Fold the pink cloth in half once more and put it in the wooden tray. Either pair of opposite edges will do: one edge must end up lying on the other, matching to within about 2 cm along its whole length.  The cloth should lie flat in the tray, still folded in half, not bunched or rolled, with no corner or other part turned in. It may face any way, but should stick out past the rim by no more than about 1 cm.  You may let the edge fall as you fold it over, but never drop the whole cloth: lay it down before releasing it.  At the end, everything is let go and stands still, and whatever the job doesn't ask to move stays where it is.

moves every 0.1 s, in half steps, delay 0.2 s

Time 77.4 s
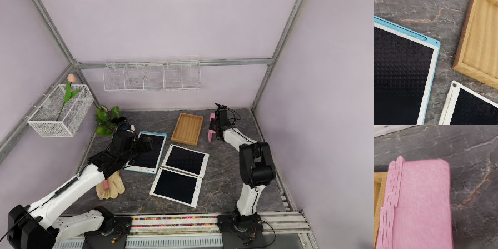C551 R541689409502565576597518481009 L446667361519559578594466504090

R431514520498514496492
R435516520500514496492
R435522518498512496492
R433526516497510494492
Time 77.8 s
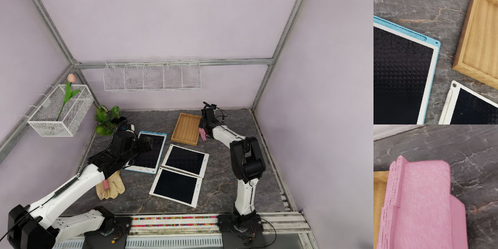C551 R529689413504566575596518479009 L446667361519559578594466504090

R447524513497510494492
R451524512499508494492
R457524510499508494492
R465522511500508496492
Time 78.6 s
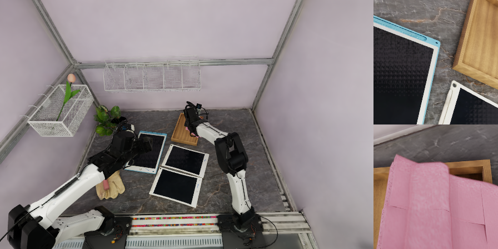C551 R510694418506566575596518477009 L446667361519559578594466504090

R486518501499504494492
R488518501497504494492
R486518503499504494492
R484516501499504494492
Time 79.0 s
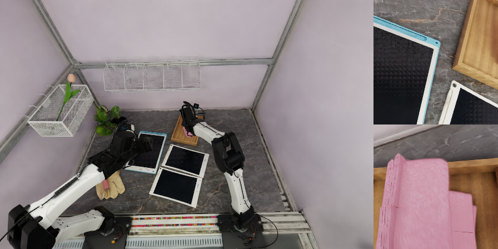C551 R507694419506566575595518476009 L446667361519559578594466504090

R484518499499504494492
R490516499499504494492
R496514498499504494492
R502514498499504494492
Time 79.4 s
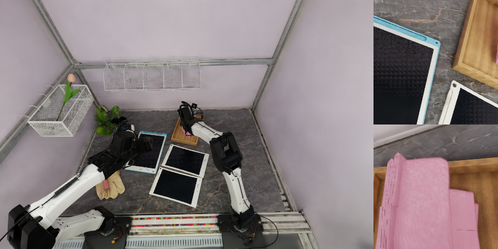C551 R504694419506566575595518476009 L446667361519559578594466504090

R502514500499504494492
R502514500499504494492
R502514500499504494492
R502514498499504494492
R502514498499504494492
R502514498499504494492
R502514498499504494492
R502514498499504494492
R500514500499502494492
R500510500
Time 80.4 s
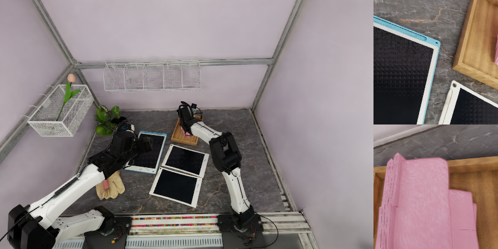C551 R504695419507566575595518475009 L446667361519559578594466504090

R502506500
hold
hold
hold
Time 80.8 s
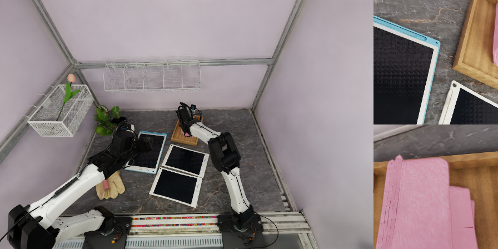C551 R504697419509566575595516475009 L446667361519559578594466504090

hold
hold
hold
hold
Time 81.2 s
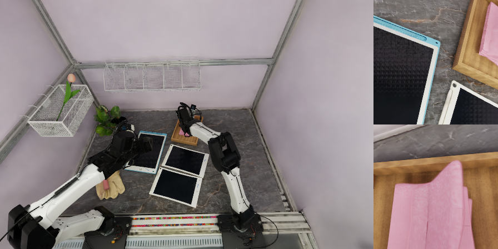C551 R504697419509566575595516474009 L446667361519559578594466504090

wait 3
R508514499
R516530497
R526544494
R533550491
R526530496
R524516500
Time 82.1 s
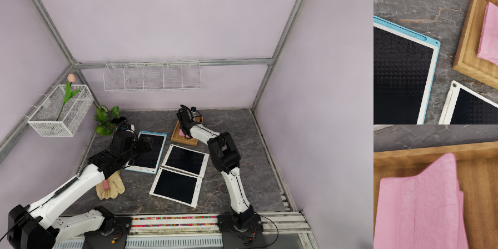C551 R505702418510566574596514475009 L446667361519559578594466504090

R520506504505498506492
R520508500505498506492
R518502500503498506492
R514500501503498506492
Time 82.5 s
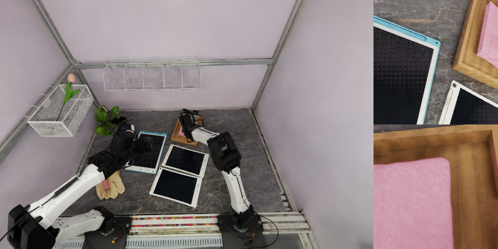C551 R509708417511567574596513474009 L446667361519559578594466504090

R512496501505496506492
R514500499503496506492
R516502497503496506492
R514494501503498506492
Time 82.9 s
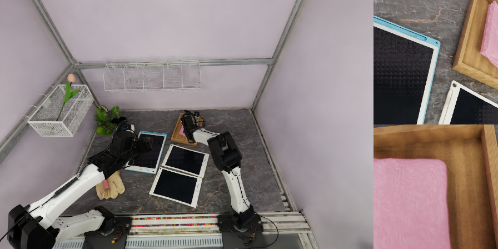C551 R511710416511567574596513474009 L446667361519559578594466504090

R508490501503498506492
R506486501503498506492
R504484500503498506492
R504486500503496506492
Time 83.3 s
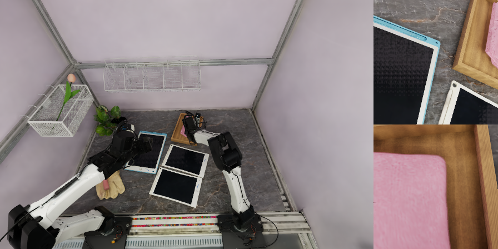C551 R512711416511567574596513474009 L446667361519559578594466504090

R504486500503496506492
R504486500503498506492
R504484500
R504484500
R504484500
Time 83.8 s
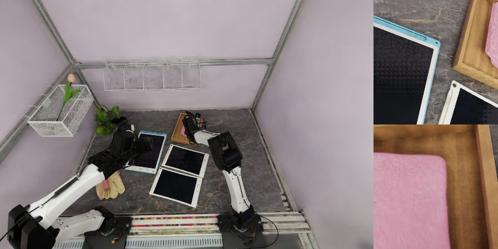C551 R512711416511566574596514474009 L446667361519559578594466504090

R504484500
R506484499
R504484500
R504484500
R500486500
R500486500
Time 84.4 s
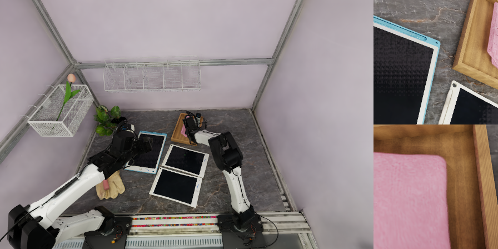C551 R512711416510567574596514474009 L446667361519559578594466504090

R500486500
R500486500
R500486500
R500486500
R500486500
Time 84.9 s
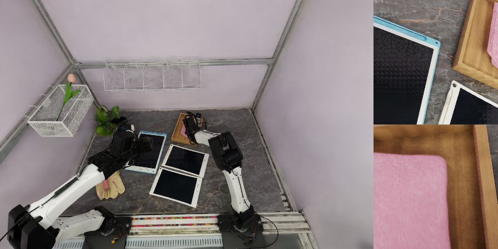C551 R512711416510567574596515474009 L446667361519559578594466504090

R500486502
R500490502
R500496500
hold
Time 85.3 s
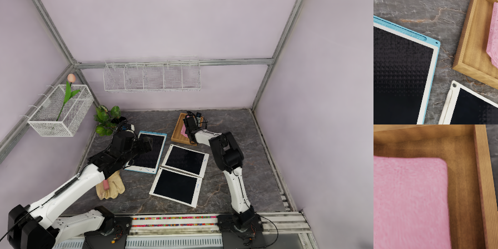C551 R512710416509566574595516475009 L446667361519559578594466504090

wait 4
R500498502500500500519
R500498502500500500519
R500498500500500500515
hold
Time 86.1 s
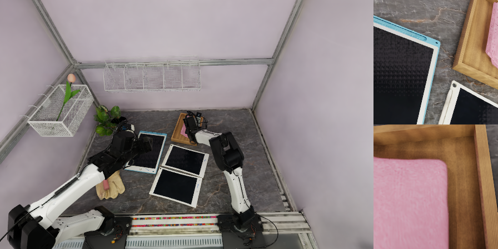C551 R512710416509566575595516475019 L446667361519559578594466504090

hold
hold
R507480491500500500507
R515460483500500500507
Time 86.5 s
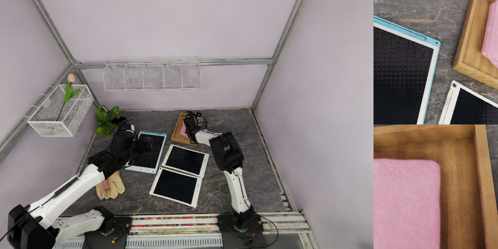C551 R512710416509566575595516475026 L446667361519559578594466504090

R523440466500500498510
R526430456498500498507
R529436437496498496511
R532448425494498495508
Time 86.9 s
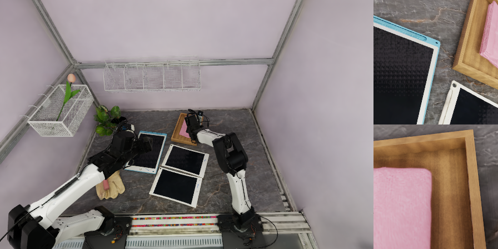C551 R514702413508565576595518475037 L446667361519559578594466504090

R526472427492498495512
R519490442492498495508
R512502459491500493505
R509512465489500493500
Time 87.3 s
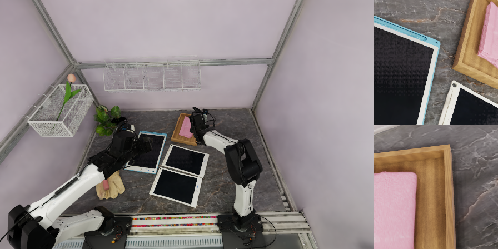C551 R519689404507563577595520475051 L446667361519559578594466504090

R507512469491500493500
R506508471494500495500
R504506474494500495500
R500504476494500495500
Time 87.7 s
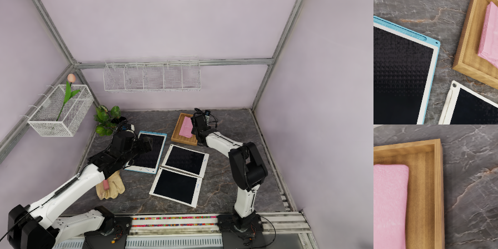C551 R522688399508564576595519475053 L446667361519559578594466504090

R500504476494500495500
R500508476494500495500
R500512482494500495500
R501514486495502494500
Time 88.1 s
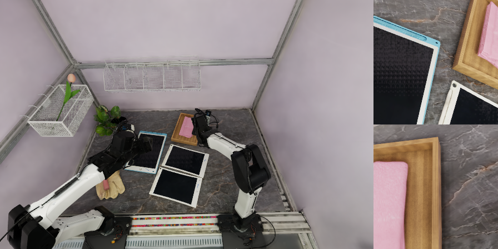C551 R522686397507564576595519475053 L446667361519559578594466504090

R499516490495502494500
R499516490495502494500
R499512492496502496500
R499512492496502496500
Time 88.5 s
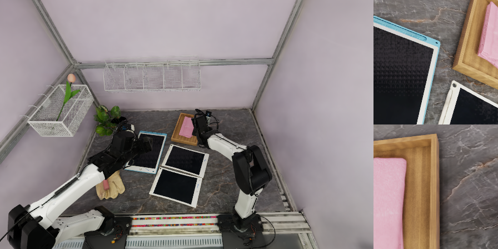C551 R522686396507565576595518476053 L446667361519559578594466504090

R499512492496502496500
R499512492495502494500
R499512492495502494500
R499510494
R502510496
R502508496
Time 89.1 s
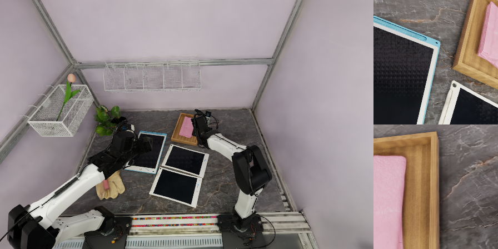C551 R522687396507565575595517476053 L446667361519559578594466504090

R502508496
R502508496
R502508496
R502508496
R500508498
R500508498
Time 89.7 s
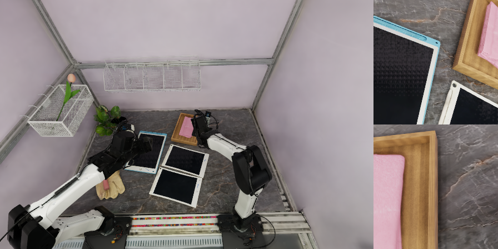C551 R522687396508565575595517475053 L446667361519559578594466504090

R500506500
R500506502
R500506502
R498506502
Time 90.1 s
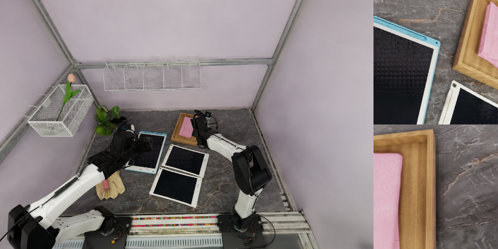C551 R522687395509566575595516475053 L446667361519559578594466504090

R498506502
R498506502
R498506502
R498506502
R498506502
R498506502
R498506502
R498506502
R498506502
R498504502
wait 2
R500496502
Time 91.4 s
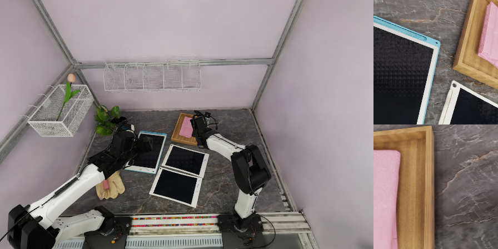C551 R522688395509566574595515474053 L446667361519559578594466504090

done
